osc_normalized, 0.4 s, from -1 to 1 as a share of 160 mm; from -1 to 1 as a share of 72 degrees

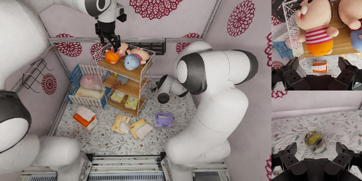R 521 -269 106, 75 -15 -64, -18 -98 2, 85. L 446 80 543, 19 11 -97, -62 -76 -21, 85. Camera -140 -48 878, 65 -2 -76, -2 -100 1

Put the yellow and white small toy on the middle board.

[0.003, 0.001, 0.003, 0.000, 0.000, 0.000, -1.00, 0.000, 0.000, 0.000, 0.000, 0.000, 0.000, -1.00]
